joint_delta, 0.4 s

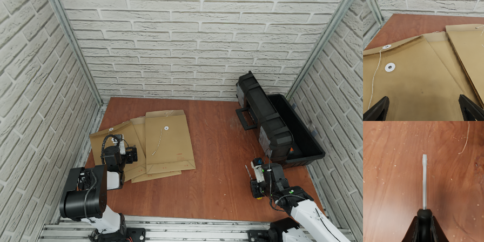R joints 17 45 23 -37 3 3, 203 -255 63, 52 9 -85, 20 -98 2, 17. L joints 8 91 21 43 4 2, 374 347 59, 89 7 -46, 7 -100 0, 94. Camera -120 70 889, 63 0 -78, 1 -100 1

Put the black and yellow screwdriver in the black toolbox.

R403389536314486418483 L500500500500500500501
